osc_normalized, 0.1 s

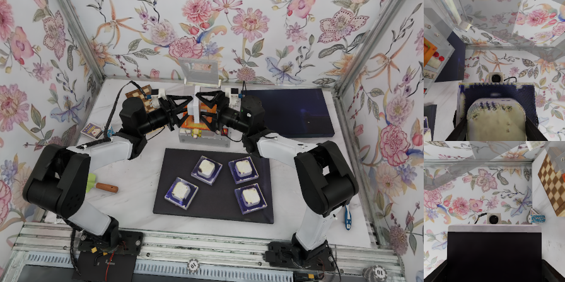R 392 43 249, 43 90 -3, -2 -2 -100, 87. L 391 82 249, 59 -81 -1, 2 0 100, 53. Camera -149 -29 865, 55 4 -83, 7 -100 1

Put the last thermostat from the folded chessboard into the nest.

[0.000, 0.000, 0.000, 0.000, 0.000, 0.000, -0.50, 0.000, 0.000, 0.000, 0.000, 0.000, 0.000, 0.16]
